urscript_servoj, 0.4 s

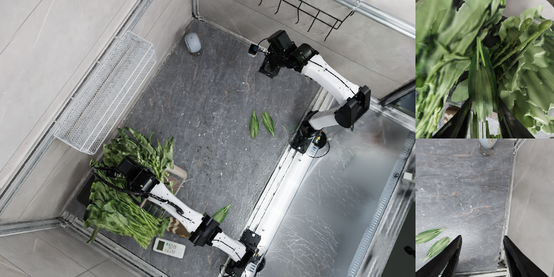R joints -18 78 72 -55 -1 -28, 318 -405 209, 46 -12 -88, 12 -97 20, 70. L joints -8 134 139 -76 -11 -24, 519 266 177, 33 15 -93, 32 -95 -3, 43. Camera 235 199 1312, 11 -19 -98, -86 -50 0
servoj([-0.3117, 1.3643, 1.2535, -0.9584, -0.0201, -0.4824]) # right
rq_move(69) # right
servoj([-0.1310, 2.3308, 2.4177, -1.3250, -0.1920, -0.4236]) # left
rq_move(140) # left

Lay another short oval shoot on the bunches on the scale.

servoj([-0.1252, 2.3256, 2.4195, -1.2609, -0.1858, -0.3967]) # left
rq_move(148) # left
